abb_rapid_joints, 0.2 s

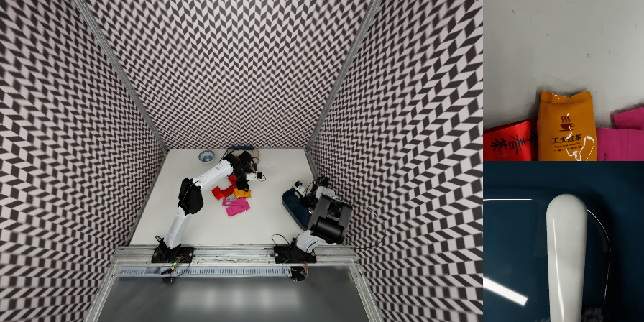R joints -29 91 48 -36 -12 -57, 271 -415 32, 25 8 -97, 48 -87 5, 11. L joints -43 134 128 -71 13 44, 342 -71 111, -2 -31 -95, -100 -1 3, 66. Camera -112 -53 899, 63 1 -78, 0 -100 -1
T_ROB_R: MoveAbsJ [-29.0,90.9,48.0,-35.7,-11.8,-57.2], vmax, fine, tool0;
T_ROB_R: g_MoveTo 11.2;
T_ROB_L: MoveAbsJ [-42.8,134.4,128.0,-70.8,13.0,43.8], vmax, fine, tool0;
T_ROB_L: g_MoveTo 65.9;

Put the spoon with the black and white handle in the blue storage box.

T_ROB_R: MoveAbsJ [-29.5,91.0,47.0,-38.4,-12.6,-57.6], vmax, fine, tool0;
T_ROB_R: g_MoveTo 0.0;
T_ROB_L: MoveAbsJ [-43.5,136.9,128.2,-72.1,10.1,45.5], vmax, fine, tool0;
T_ROB_L: g_MoveTo 66.7;
